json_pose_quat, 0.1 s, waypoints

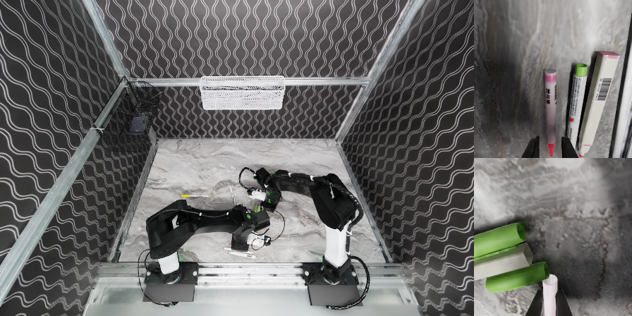R 279 -98 14, 0 0 -100, 87 -49 0, 10. L 109 42 36, -1 3 -100, -99 11 2, 21. Camera -135 48 899, 63 1 -77, 0 -100 -1
{"right": {"position": [0.279, -0.098, 0.014], "rotation": [0.000, 0.862, 0.506, -0.003], "gripper": 0.010}, "left": {"position": [0.109, 0.042, 0.036], "rotation": [0.005, -0.666, 0.746, 0.016], "gripper": 0.021}}

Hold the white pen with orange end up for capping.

{"right": {"position": [0.278, -0.098, 0.014], "rotation": [0.002, 0.863, 0.505, -0.001], "gripper": 0.000}, "left": {"position": [0.111, 0.036, 0.036], "rotation": [-0.001, -0.659, 0.752, 0.000]}}
